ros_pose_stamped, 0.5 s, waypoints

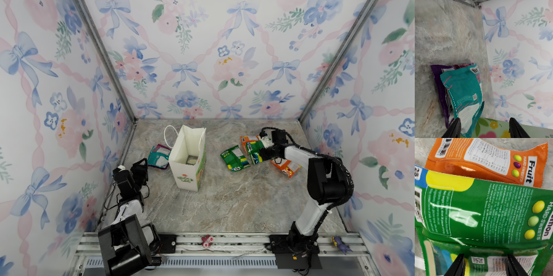R 447 -253 44, 50 14 -85, 36 -93 6, 44. L 323 380 125, 95 -3 -31, 30 -15 94, 54. Camera -116 78 887, 62 -1 -78, 0 -100 1
right_pose: {position: {x: 0.4474, y: -0.2529, z: 0.0444}, orientation: {x: -0.944, y: -0.186, z: -0.271, w: 0.022}}
right_gripper: {position: 0.0438}
left_pose: {position: {x: 0.3226, y: 0.3795, z: 0.1250}, orientation: {x: 0.617, y: 0.522, z: 0.439, w: 0.393}}
left_gripper: {position: 0.0543}

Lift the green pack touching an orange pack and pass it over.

right_pose: {position: {x: 0.4509, y: -0.2525, z: 0.0324}, orientation: {x: -0.944, y: -0.180, z: -0.275, w: 0.023}}
right_gripper: {position: 0.0202}
left_pose: {position: {x: 0.3084, y: 0.3612, z: 0.2259}, orientation: {x: 0.841, y: 0.342, z: 0.382, w: 0.171}}
left_gripper: {position: 0.0619}
